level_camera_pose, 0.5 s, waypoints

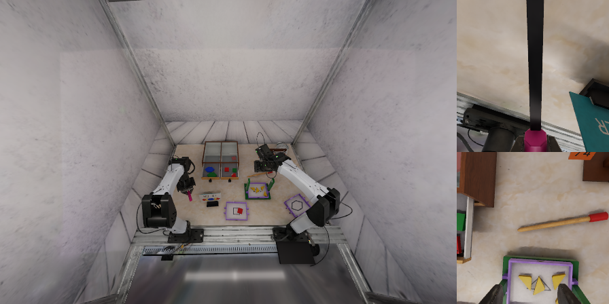R 196 690 458, -8 89 44, 100 7 4, 47. L -248 763 325, 1 98 -20, 90 8 43, 16. Camera 902, 0 76 65, 100 0 0
R549673365492589544600507504047 L438691331501598480590508543016

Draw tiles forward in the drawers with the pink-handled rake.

R516682374493586550600508500047 L428714318495600501558502581000
